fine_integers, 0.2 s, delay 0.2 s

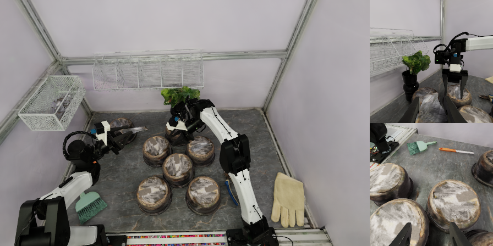R 386 2 175, -27 80 -53, 95 31 -2, 50. L 355 180 297, 56 -82 14, -82 -57 -4, 32. Camera -135 -46 893, 66 -1 -76, -5 -100 -2
38554,158,17452,-13086,-17877,-7043,4999,35505,18038,29669,14977,-8295,17584,3179

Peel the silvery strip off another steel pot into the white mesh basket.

39033,-3064,16794,-13631,-18500,-6779,5012,37403,23668,33311,17128,-6602,17917,0
